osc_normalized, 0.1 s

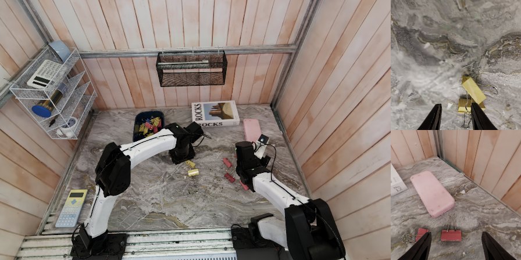R 309 -358 134, 68 -57 -46, -64 -77 1, 62. L 326 -18 75, 19 2 -98, 30 -95 4, 34. Camera -142 -72 857, 64 -1 -77, -4 -100 -2

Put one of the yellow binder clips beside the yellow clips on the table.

[0.000, 0.000, 0.000, 0.000, 0.000, 0.000, -0.39, 0.061, 0.066, 0.015, 0.023, -0.007, -0.020, 0.25]
